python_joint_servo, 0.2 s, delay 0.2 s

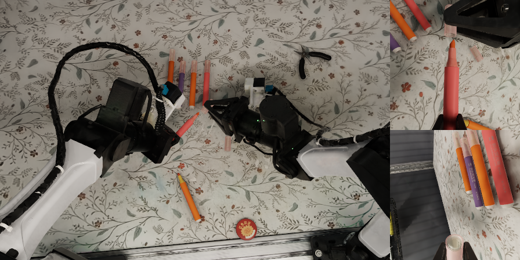R joints 34 106 34 52 -17 87, 337 -11 85, 57 75 -34, -27 -23 -94, 14. L joints -29 85 54 -32 24 6, 265 81 111, 16 -55 -82, -67 -67 32, 14. Camera 50 46 849, 30 -2 -96, -9 -100 -1
right.servo_j([0.594, 1.854, 0.589, 0.905, -0.290, 1.523])
right.gripper.move(0.014)
left.servo_j([-0.506, 1.488, 0.936, -0.554, 0.414, 0.098])
left.gripper.move(0.014)

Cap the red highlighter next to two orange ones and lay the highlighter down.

right.servo_j([0.600, 1.843, 0.589, 0.989, -0.264, 1.516])
right.gripper.move(0.000)
left.servo_j([-0.505, 1.487, 0.940, -0.545, 0.416, 0.100])
left.gripper.move(0.000)
